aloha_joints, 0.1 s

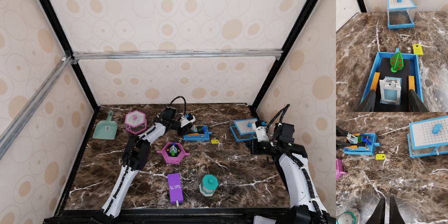R joints -17 73 65 -48 -23 -14, 329 -337 198, 59 23 -77, 13 -97 -19, 8. L joints -26 154 129 -16 48 36, 526 -89 57, 13 -88 -45, -99 -12 -5, 46. Camera -109 38 907, 67 2 -74, 2 -100 -1
[-0.447, 2.692, 2.251, -0.286, 0.829, 0.633, 0.49, -0.292, 1.281, 1.132, -0.836, -0.401, -0.239, 0.08]

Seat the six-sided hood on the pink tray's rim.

[-0.446, 2.688, 2.254, -0.282, 0.824, 0.633, 0.49, -0.292, 1.281, 1.132, -0.836, -0.401, -0.239, 0.08]
